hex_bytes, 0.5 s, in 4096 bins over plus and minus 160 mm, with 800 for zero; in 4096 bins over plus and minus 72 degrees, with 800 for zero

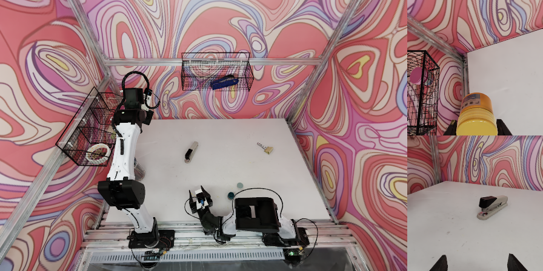R -40 801 311, -36 1 93, 93 -1 36, 59. L -297 552 588, -25 64 73, 90 44 -7, 34. Camera 892, 0 77 64, 100 0 0

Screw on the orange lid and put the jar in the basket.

7FC8067FD8008008005C08147FB7F58008047FEC24
